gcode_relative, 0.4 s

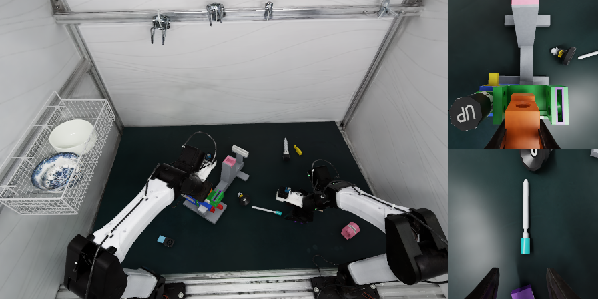R 252 -171 50, 15 52 -84, 96 -29 -1, 51. L 290 144 172, 40 -24 -88, -57 -82 -3, 30. Camera -129 82 875, 64 -2 -77, -4 -100 -1

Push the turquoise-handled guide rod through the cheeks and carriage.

T1 G91 G1 X0.0 Y0.0 Z0.0 A0.0 B0.0 C0.0 S50.6
T2 G91 G1 X0.0 Y-0.3 Z-0.2 A-0.3 B-0.2 C0.2 S16.6
